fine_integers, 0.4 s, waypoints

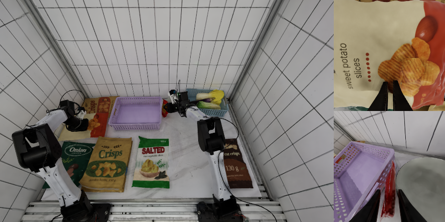R 603 -64 75, 54 63 -55, 52 -77 -37, 39. L 429 457 60, 27 4 -96, 11 -99 -1, 6. Camera -54 -65 801, 65 0 -76, 0 -100 0
60257,-6363,7520,-23024,-4667,-9985,3893,42944,45688,6022,-30823,-1615,-4314,621

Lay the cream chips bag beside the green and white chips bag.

60059,-6374,7036,-23092,-4602,-9823,3767,42935,45712,6050,-30813,-1624,-4332,324
